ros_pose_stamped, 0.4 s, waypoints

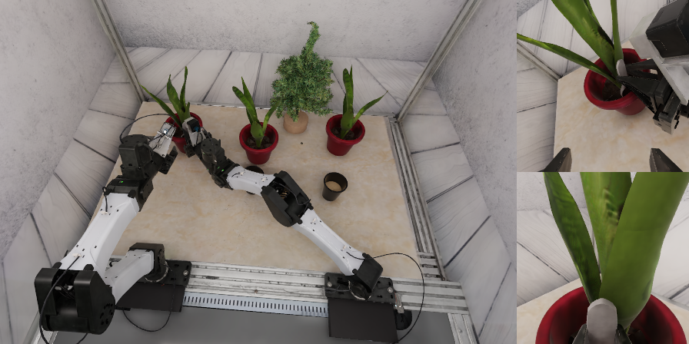R 461 289 149, 74 67 8, 67 -74 -1, 18. L 327 315 227, 91 3 -42, -18 -87 -46, 55. Camera -174 -5 881, 55 3 -84, 7 -100 1
right_pose: {position: {x: 0.4610, y: 0.2888, z: 0.1489}, orientation: {x: -0.634, y: -0.242, z: -0.684, w: 0.268}}
right_gripper: {position: 0.0183}
left_pose: {position: {x: 0.3268, y: 0.3152, z: 0.2273}, orientation: {x: -0.818, y: 0.204, z: -0.517, w: 0.150}}
left_gripper: {position: 0.0546}

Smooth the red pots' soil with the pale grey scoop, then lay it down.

right_pose: {position: {x: 0.4638, y: 0.2854, z: 0.1585}, orientation: {x: -0.651, y: -0.239, z: -0.677, w: 0.245}}
right_gripper: {position: 0.0042}
left_pose: {position: {x: 0.3269, y: 0.3152, z: 0.2273}, orientation: {x: -0.818, y: 0.204, z: -0.517, w: 0.150}}
left_gripper: {position: 0.0544}
